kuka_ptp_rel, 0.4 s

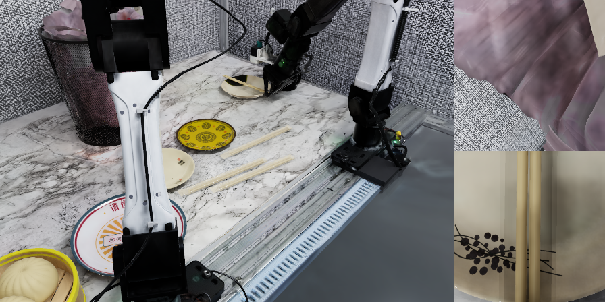R joints -11 91 43 -18 -5 -10, 327 -357 33, 42 0 -91, -1 -100 0, 23. L joints -36 120 140 -75 -37 85, 445 100 333, 74 21 -64, -66 40 -63, 38. Camera -282 464 516, 57 -60 -57, -72 -69 0

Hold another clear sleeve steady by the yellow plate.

R: PTP_REL {A1 -0.16, A2 -7.95, A3 2.93, A4 -13.16, A5 -1.18, A6 -4.47}
R: GRIP(34.2)
L: PTP_REL {A1 -6.37, A2 -7.68, A3 -19.68, A4 2.37, A5 13.28, A6 -16.12}
L: GRIP(37.5)
